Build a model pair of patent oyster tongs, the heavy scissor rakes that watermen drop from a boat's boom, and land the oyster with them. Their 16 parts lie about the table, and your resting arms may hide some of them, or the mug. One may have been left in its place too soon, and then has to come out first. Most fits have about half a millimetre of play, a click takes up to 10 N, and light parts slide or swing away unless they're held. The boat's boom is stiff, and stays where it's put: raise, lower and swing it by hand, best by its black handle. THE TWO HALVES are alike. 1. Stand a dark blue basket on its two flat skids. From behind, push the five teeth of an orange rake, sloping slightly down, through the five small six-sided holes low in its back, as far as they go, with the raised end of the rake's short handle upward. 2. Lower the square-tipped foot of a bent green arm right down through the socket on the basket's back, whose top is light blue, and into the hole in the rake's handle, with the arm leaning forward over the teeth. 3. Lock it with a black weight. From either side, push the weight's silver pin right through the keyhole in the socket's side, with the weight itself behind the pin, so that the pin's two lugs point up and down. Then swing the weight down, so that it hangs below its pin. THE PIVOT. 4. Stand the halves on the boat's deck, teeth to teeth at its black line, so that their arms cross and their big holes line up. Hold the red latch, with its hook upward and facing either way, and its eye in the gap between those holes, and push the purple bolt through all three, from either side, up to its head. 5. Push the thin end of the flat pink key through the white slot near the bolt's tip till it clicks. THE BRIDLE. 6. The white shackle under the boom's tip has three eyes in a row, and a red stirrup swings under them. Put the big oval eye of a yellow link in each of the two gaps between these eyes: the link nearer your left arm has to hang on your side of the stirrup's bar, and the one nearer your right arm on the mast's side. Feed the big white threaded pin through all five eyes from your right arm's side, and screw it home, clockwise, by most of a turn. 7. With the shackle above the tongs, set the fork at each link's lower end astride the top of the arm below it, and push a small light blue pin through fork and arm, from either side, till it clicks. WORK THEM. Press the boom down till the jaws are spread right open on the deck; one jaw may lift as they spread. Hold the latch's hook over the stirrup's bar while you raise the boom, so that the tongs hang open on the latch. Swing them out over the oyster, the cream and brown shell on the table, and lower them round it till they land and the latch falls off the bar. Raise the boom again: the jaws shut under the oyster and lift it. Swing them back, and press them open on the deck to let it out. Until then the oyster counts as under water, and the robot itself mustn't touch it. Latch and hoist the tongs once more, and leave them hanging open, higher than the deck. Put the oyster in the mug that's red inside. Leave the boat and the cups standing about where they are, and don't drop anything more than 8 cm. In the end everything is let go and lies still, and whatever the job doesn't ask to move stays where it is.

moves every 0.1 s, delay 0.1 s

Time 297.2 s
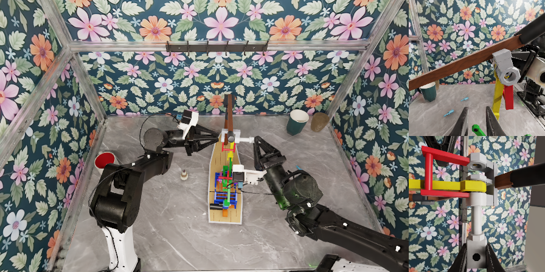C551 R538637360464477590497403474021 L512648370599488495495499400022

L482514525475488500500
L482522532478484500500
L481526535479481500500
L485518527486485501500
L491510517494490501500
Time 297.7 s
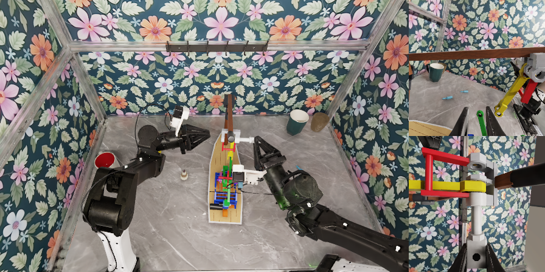C551 R538637360464477590497403474021 L504654379598490516511464408022

L496503508500495501500
L498500503502498501500
L498500502503499501500
L499500501504500501500
L499499500504500500500
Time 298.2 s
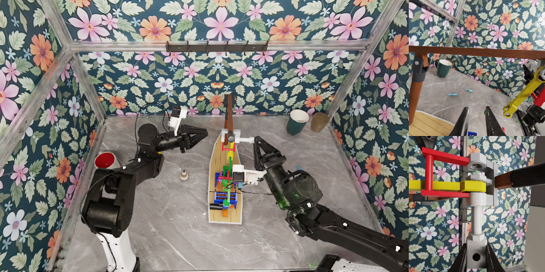C551 R538637360464477590497403474021 L503656382597491522517458411022

hold
hold
hold
L492509510496494501500
L486519520490488503500
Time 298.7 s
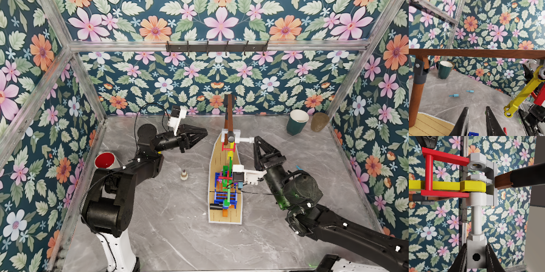C551 R538637360464477590497403474021 L503655382597491523518461410022

L479528527484482505500
L477533530481479506500
L476536528480479508500
L476538527480479509500
L475541525479480511500
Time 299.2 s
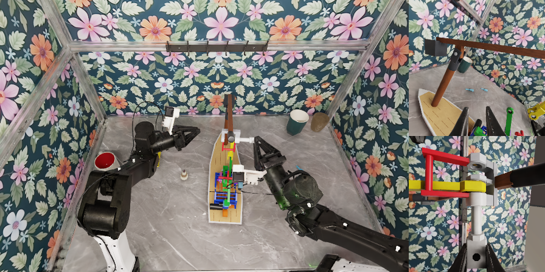C551 R538637360464477590497403474021 L495664391590502543538450423022

L474542523479480513500
L473539521480481514500
L472535519481482515500
L472533516482484517514
L472534514481485517514
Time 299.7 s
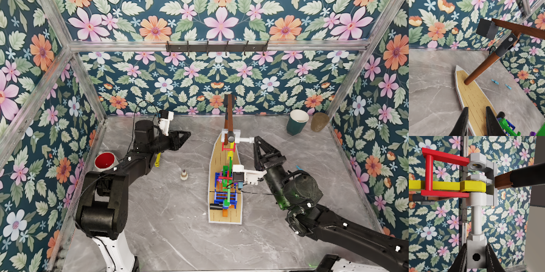C551 R538637360464477590497403474021 L484679400575528561563442449025

L472536511481487518508
L471540509479487519500
L471545506477489520500
L470550503475489520500
L470552499474491521500
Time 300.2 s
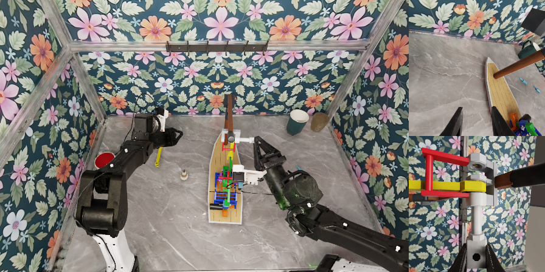C551 R538637360464477590497403474021 L474687405555553564582451471035

L470551496474492521500
L470547494474494521500
L470545492474495521500
L470543489474496521500
L471542487473497521500
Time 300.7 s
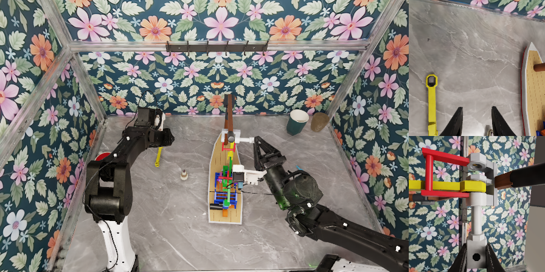C551 R538637360464477590497403474021 L463699407532579553594468489035

L479535485478498515500
L480531484479499514500
L482529483480499513500
L483525488481500512500
L487523488484500509500
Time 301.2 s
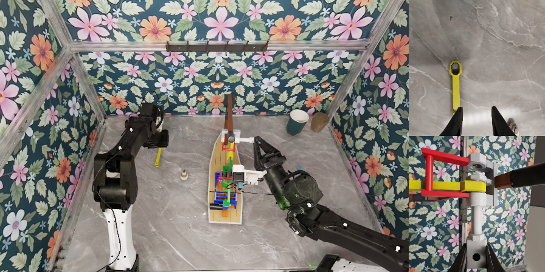C551 R538637360464477590497403474021 L456706406515592536599485495035

L488523485484500508500
L489521485485500507500
L490519488486500507500
L490519489486500507500
L490520488486500507500
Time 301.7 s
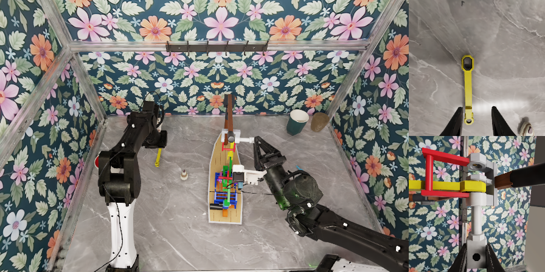C551 R538637360464477590497403474021 L452709405507596527600494496035

L491520487486500506500
L493518487488500505500
L495516488490499503500
L497514489492499502500
L498513491493499501500
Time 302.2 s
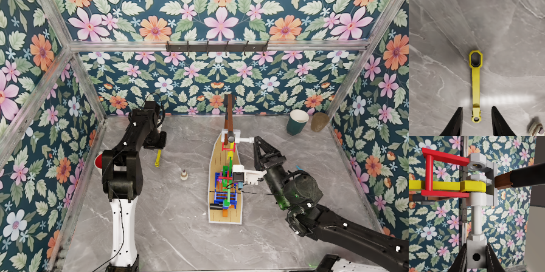C551 R538637360464477590497403474021 L449711404501598519600500495035

L499512492494499501500
L500512492494499500500
L500511494494499500500
L500508495496499500500
L500503497
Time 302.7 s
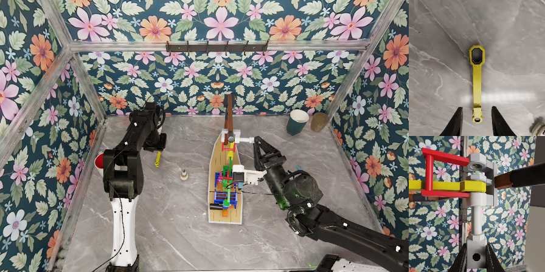C551 R538637360464477590497403474021 L449714403500599515600501495035

L500500498
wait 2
L500506500
L500513500
L500515500
L500514502
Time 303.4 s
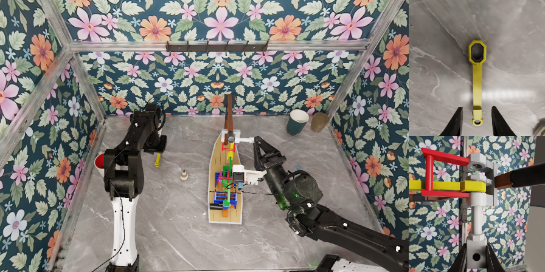C551 R538637360464477590497403474021 L449716402500599512600501495035

L500512505
L500512505
L500512504
L500513504
L500514503
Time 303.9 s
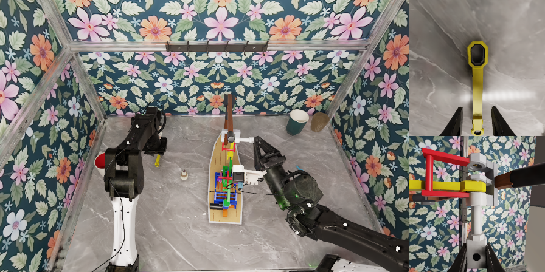C551 R538637360464477590497403474021 L449719402500599513600501495035

L500515503
L499514501
L499511501
L500509501
L500508502
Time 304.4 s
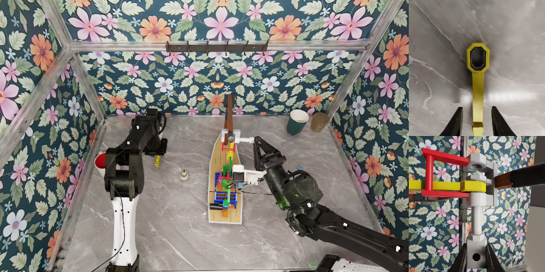C551 R538637360464477590497403474021 L449721402500599514600500496036

L500508501
L500508501
L500506500
L500504500
hold
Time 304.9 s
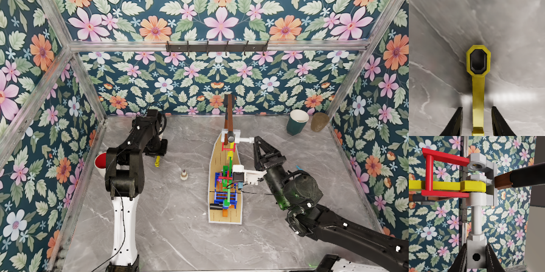C551 R538637360464477590497403474021 L449723403500599514600500496036

hold
hold
hold
L500500500500500501464
L500500500500500501464
L500500500500500501484
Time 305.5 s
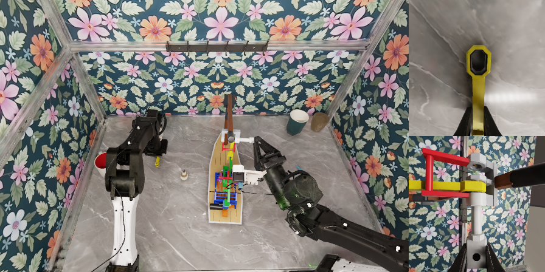C551 R538637360464477590497403474021 L449723403500599514600501496014

L500500500500500500490
L500500500500500500489
L500500500500500500489
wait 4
L500488500
L500476500
L501470501
L502468501502500499490
L508473498506498495490
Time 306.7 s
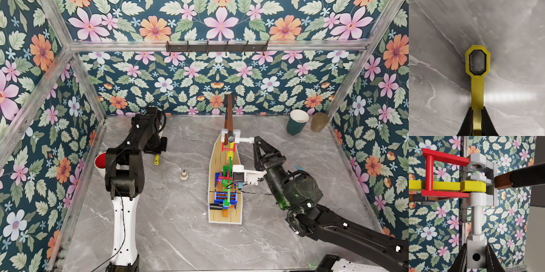C551 R538637360464477590497403474021 L449719404500599514600501496011

L515475495509497491490
L524468495515496486490
L531457503522495481490
L536449509527495478490
L539448511528496476490
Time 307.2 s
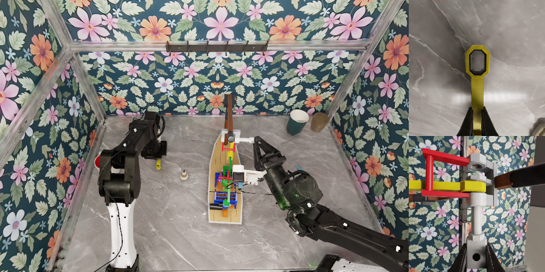C551 R538637360464477590497403474021 L452718397507598518600492503011

L542449510528498474490
L544450508527499473490
L545448506526501472490
L545444504526502471490
L545440501526504471490
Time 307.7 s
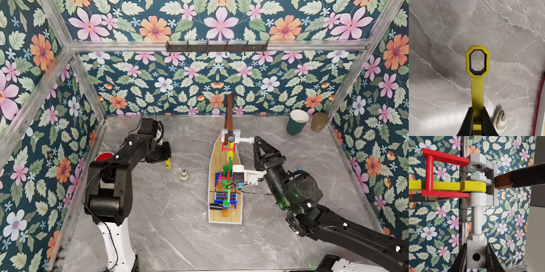C551 R538637360464477590497403474021 L463710393529587540594466505011

L545438498525505470490
L545436495524508470490
L544435491524509470490
L544434486523512471490
L543433481523513471490
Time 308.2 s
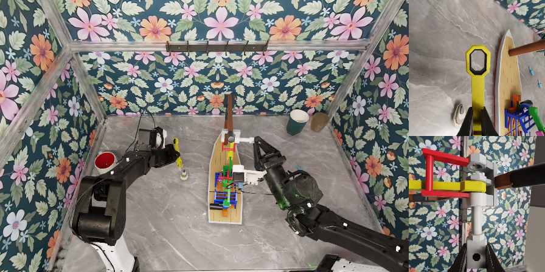C551 R538637360464477590497403474021 L475700388554565554579439495011

L542431477523516471490
L541431473523517472490
L540431468522519473490
L539431464522521474490
L535433461521522476490
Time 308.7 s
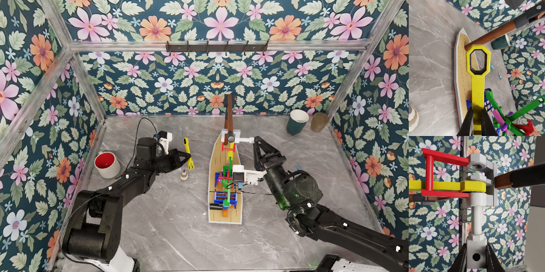C551 R538637360464477590497403474021 L488688379576537554555420477011

L531435459521523478490
L525443464519520483490
L523445460519520485490
L523447456518521486490
L520452457517519487490
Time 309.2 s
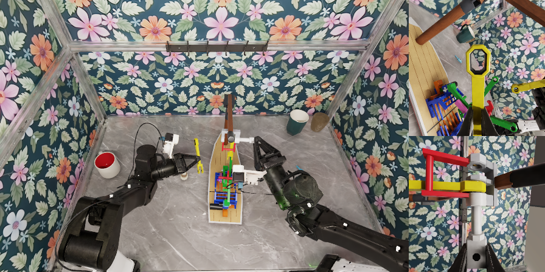C551 R538637360464477590497403474021 L497676368590514541531414460011

L519454455517521488490
L517456452517521489490
L514459456517519491490
L513461454517519492490
L511463454517519493490
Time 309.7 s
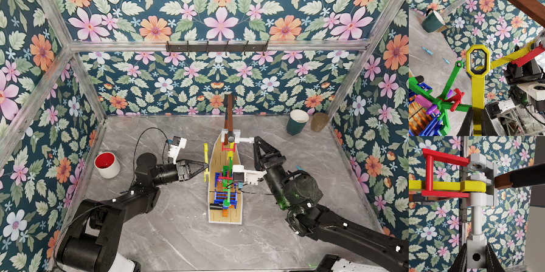C551 R538637360464477590497403474021 L504667355597499523511415449011

L508469461515515494490
L511471467515513495490
L513472473515511496490
L516473479515508496490
L516474486515506496490
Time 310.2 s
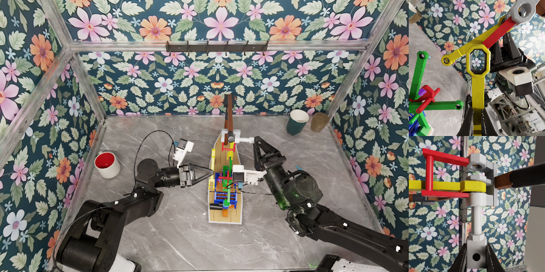C551 R538637360464477590497403474021 L508663346600494508499418443011

L513473492515504496490
L511474497515502496490
L510478500514500496490
L510481500513500496490
L510482501512500496490
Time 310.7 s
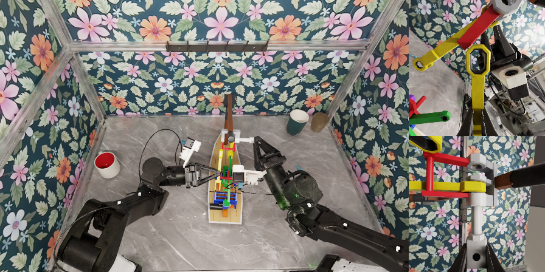C551 R538637360464477590497403474021 L513659344600492502495422438011

L510481501512500496490
L508480500512499496490
L505481499512499496490
L502482498511499497490
L501482498510500497490
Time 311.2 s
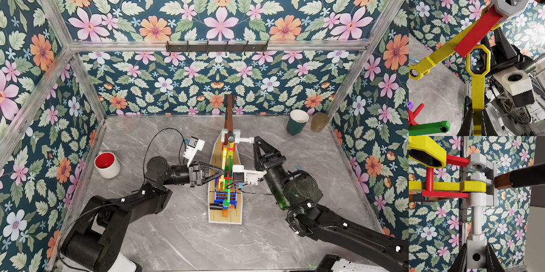C551 R538637360464477590497403474021 L516659344600491502495423436011

L502483498510500497490
L501483498509500497490
L501485497508500497490
L500488497506500498490
L500491497505500498490
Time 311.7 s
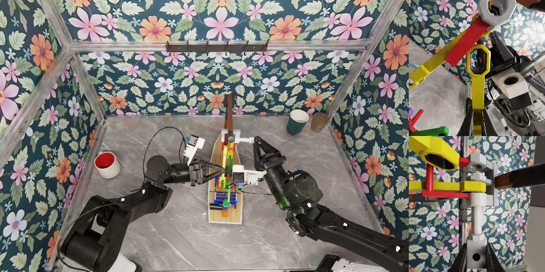C551 R538637360464477590497403474021 L516657345599490502494427432011

L499492497503500499490
L499495498
L500497499
hold
L500502500
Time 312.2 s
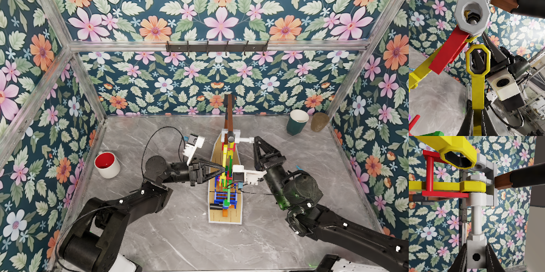C551 R538637360464477590497403474021 L516654344599488502493430429011

L500502500
L500502501
L500502501
L500502500
hold
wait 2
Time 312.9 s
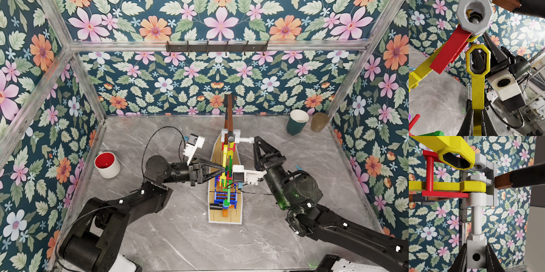C551 R538637360464477590497403474021 L516654344599488502493429430011

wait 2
R501500500499501501490 L500499501
L500498503
L500497504501500500490
L500495505
L501496506
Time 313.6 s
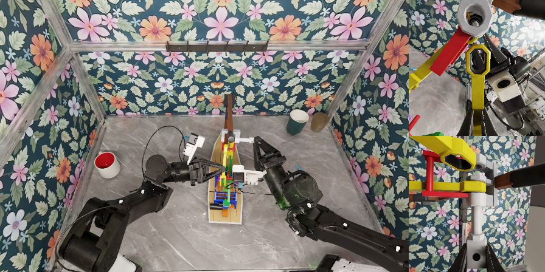C551 R538638360464477590497403475021 L516654344599488502493429429011

L501496506
L501497506
L500498506
L501499506
L501498507
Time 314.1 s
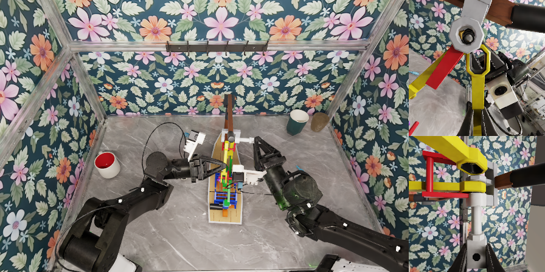C551 R538638360464478591498403475021 L517651346599488502493430429011

L500497508
L500498509
L500500508
L500502509
L500503509497501502490
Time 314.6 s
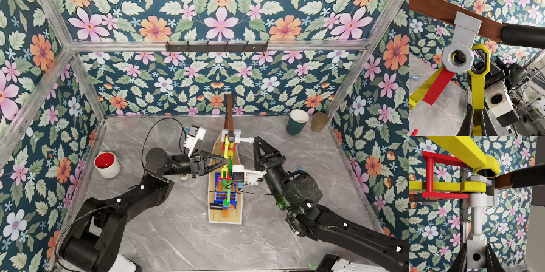C551 R538638360465478591498403475021 L517647347599487502492432427011

L500504509497501502490
L500506508497501502490
L500507507497501502490
L500507506497501502490
L500507506
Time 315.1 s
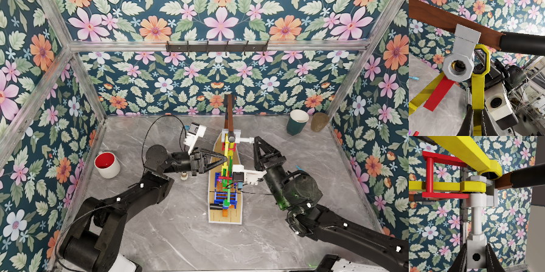C551 R538638360465478591498403475021 L517646348599487501492432427011

L500507506
L500507506
L500507505
L500505504
L500504503
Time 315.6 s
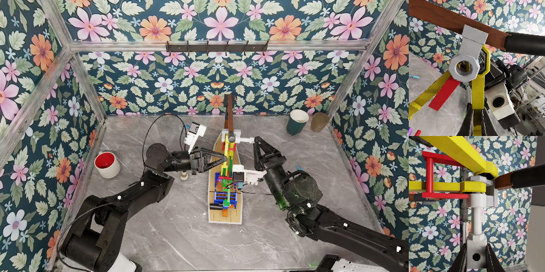C551 R538638360465478591498403475021 L517647349599488500492431428011

L500504503
L500504502
L500504502
L500504502
L500504502
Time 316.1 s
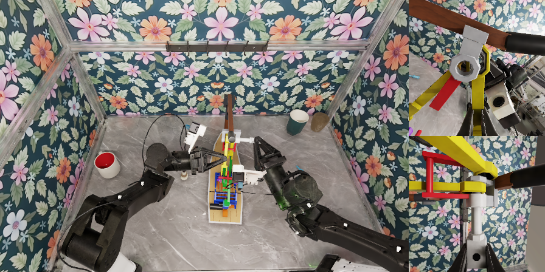C551 R539638360465478591498403475021 L517648349599489500492431428011

hold
L499495497503500499490
L499495497503500498490
L499495497503500498490
R500500501 L499497497503499499490
L500500498502498499490
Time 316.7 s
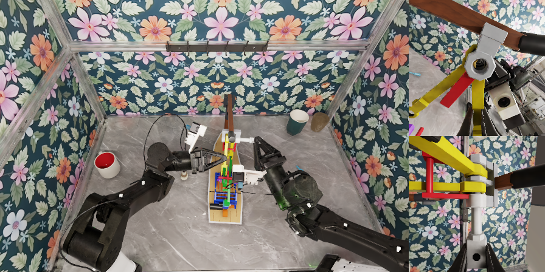C551 R539638360465478591498403475021 L517649350599489501493429430011

L500501499
L500499498
R498500501 L500498498
R496500501 L500498497
R494500502 L500498498
R492499502 L499498498
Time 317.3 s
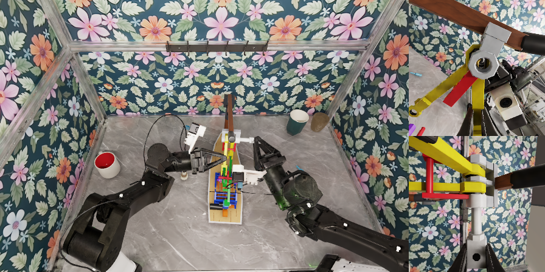C551 R538638360465478591498403475021 L517649351599489503494428431011

R491500502 L499497498
R491500502 L500498497
R495499501 L500499498
R497500501
hold
